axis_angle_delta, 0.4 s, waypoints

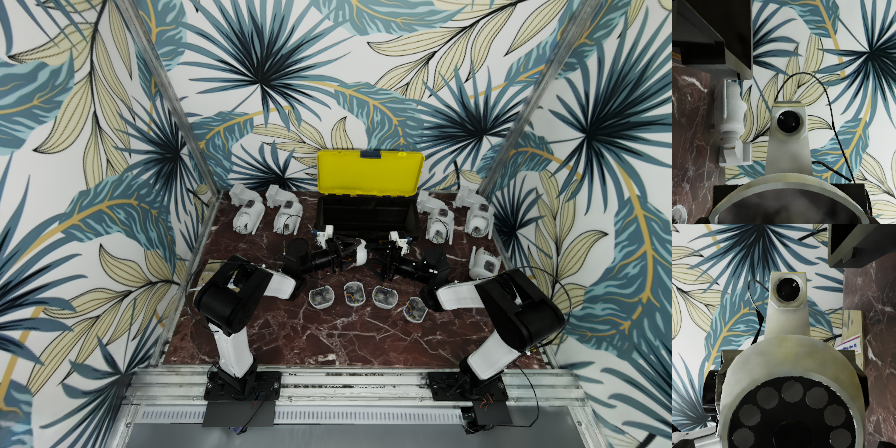R 312 -40 180, 36 93 0, 0 0 -100, 79. L 336 -6 177, 34 -94 0, 0 1 100, 62. Camera -125 58 884, 62 0 -79, 0 -100 0

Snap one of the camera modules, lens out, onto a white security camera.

right position: 0.4 0.5 -0.2; rotation: -0.69 -0.17 -0.70 0.6; gripper: 8.0
left position: 0.0 0.0 0.0; gripper: 5.0
